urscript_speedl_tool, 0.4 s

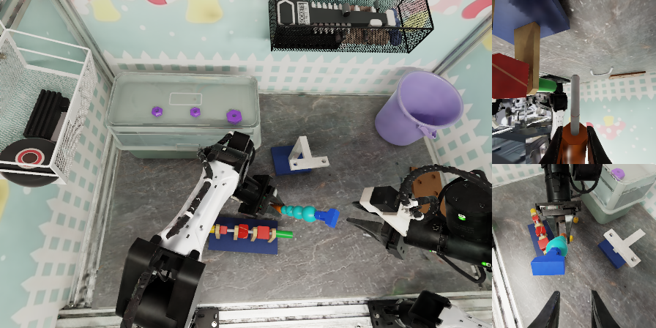R 252 464 102, -62 68 39, 45 -9 89, 28. L 121 605 143, 77 58 -27, 39 -8 92, 18. Camera 750, 6 91 40, 100 -7 0

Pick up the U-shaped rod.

speedl(in_tool([-0.096, 0.062, -0.013, -0.02, -0.25, 0.07]), a=5) # right
rq_move(179) # right
speedl(in_tool([-0.016, 0.011, -0.018, -0.05, 0.15, 0.28]), a=5) # left
rq_move(255) # left
